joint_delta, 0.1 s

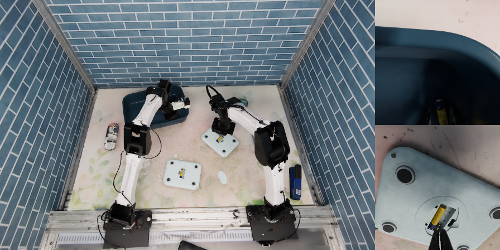R joints 25 123 99 -65 0 46, 378 -137 54, 0 0 -100, -38 -92 0, 0. L joints -16 154 145 -71 23 57, 508 88 33, 4 -42 -91, -97 -23 7, 18. Camera -112 43 980, 51 -1 -86, -4 -100 -1

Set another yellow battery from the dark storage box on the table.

L501501502503502504501
